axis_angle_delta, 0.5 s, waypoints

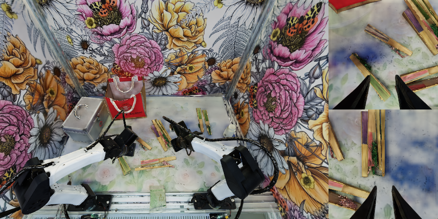R 288 -136 69, 40 21 -89, 46 -89 0, 32. L 246 135 104, 47 -4 -88, -14 -99 -3, 53. Camera -134 -59 878, 65 -1 -76, -1 -100 0

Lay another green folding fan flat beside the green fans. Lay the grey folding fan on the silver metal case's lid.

right position: 0.0 0.0 0.0; rotation: 0.79 0.17 -0.59 0.1; gripper: 3.3
left position: 6.2 -2.4 -1.9; rotation: 0.00 -0.11 0.99 41.2; gripper: 5.8
